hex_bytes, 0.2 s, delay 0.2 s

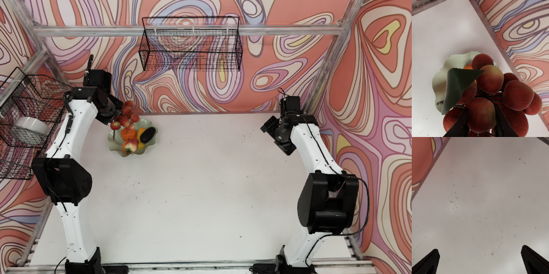R 262 704 555, 1 88 48, 68 34 -64, 95. L -371 652 642, -16 83 53, 55 -37 75, 27. Camera 883, -1 78 63, 100 1 0

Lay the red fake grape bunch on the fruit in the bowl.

80080080080080080001F7877708F98177F2807FFF
